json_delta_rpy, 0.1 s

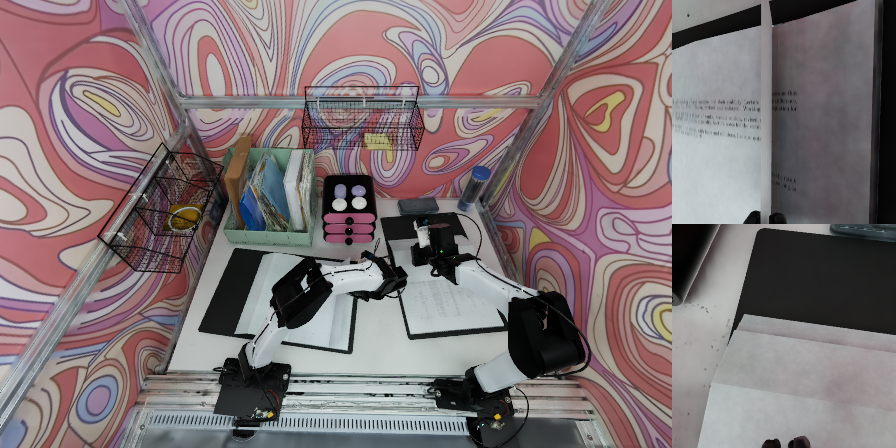R 404 -167 111, 68 23 -69, 31 -95 0, 2. L 282 65 52, 43 50 -75, -5 -81 -58, 2. Camera -143 38 891, 63 8 -77, 9 -100 -2

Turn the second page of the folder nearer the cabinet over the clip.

{"right": {"grip": 0.01}, "left": {"position": {"x": 0.2, "y": 2.4, "z": 8.5}, "rotation": {"roll": -0.3, "pitch": 0.1, "yaw": 0.3}, "grip": 0.01}}
